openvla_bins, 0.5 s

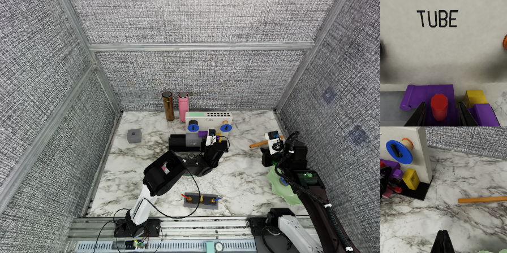R 339 108 773, -20 -27 94, 97 -20 15, 0. L 108 58 932, 2 -63 78, 100 2 -1, 39. Camera 887, -1 -63 -78

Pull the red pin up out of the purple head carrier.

128 128 128 128 128 128 0 127 126 125 127 127 127 0
